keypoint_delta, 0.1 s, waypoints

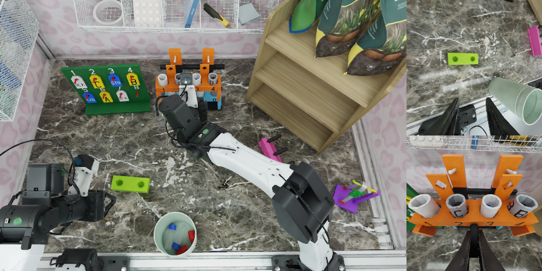R -38 710 437, -4 46 89, 100 1 4, 13. L -248 726 141, 34 88 32, 94 -32 -12, 42. Camera 896, 0 91 40, 100 -1 0

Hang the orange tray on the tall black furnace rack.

R505494502518496504493496502 L500500501495501500504498498
